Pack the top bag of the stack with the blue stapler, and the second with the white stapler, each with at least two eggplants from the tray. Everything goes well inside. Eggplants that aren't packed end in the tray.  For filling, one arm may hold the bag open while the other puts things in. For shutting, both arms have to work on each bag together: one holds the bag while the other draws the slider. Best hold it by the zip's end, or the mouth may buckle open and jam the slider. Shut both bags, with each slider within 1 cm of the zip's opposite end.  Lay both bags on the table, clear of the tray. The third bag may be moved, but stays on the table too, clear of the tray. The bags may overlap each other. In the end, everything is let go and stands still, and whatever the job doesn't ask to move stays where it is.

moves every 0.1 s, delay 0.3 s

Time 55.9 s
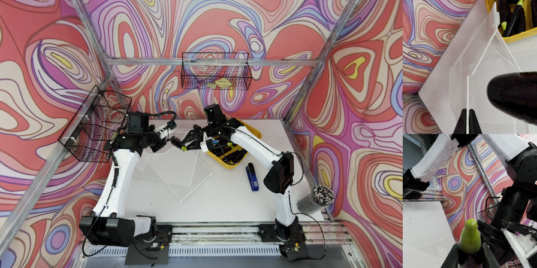C550 R481640347415512448465415538027 L460652370530570565556543429001

R484519520499511502500 L501504496493501495499
R481511525500515504500 L503502496494501495499
R479505528500517505500 L503503495494501495499
R479501527500516505500 L503503495495501496499
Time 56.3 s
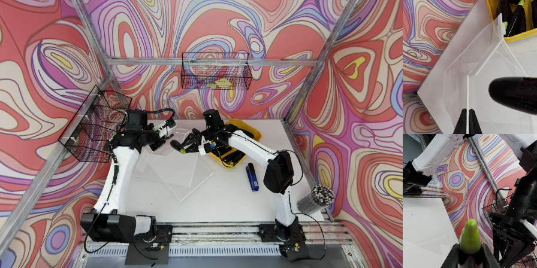C550 R479649350414511450465416541027 L459652371530571564557540428001

R481501525499514505500 L503503496496501496499
R485506520498512502500 L502503496497501497499
R489510515497509500500 L502503496497500497499
R492509511497507499500 L502503497497500498499
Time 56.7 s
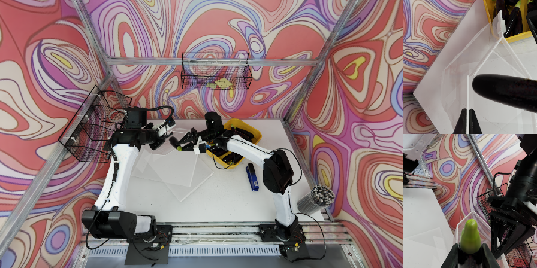C550 R475651356409507460474414543027 L459651371532572562557537427001

R494509508497506499500 L501502498
R495509507497505499517 L501502499
R495510506497505498517
R495510506497504498511
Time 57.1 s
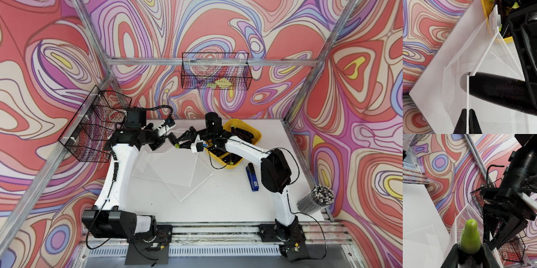C550 R473651359407505465479413544027 L460652371533573560558534426001

R496510505497504498500
R497508504497503498500
R499505502
hold
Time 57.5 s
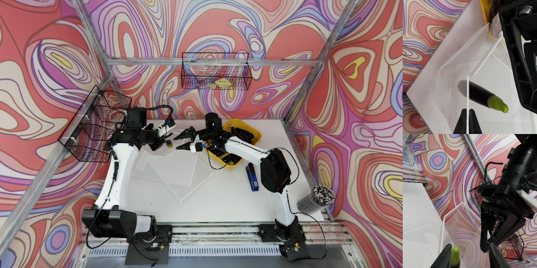C550 R472652359406504467480413546043 L460653370534573559558533426001

hold
hold
hold
hold
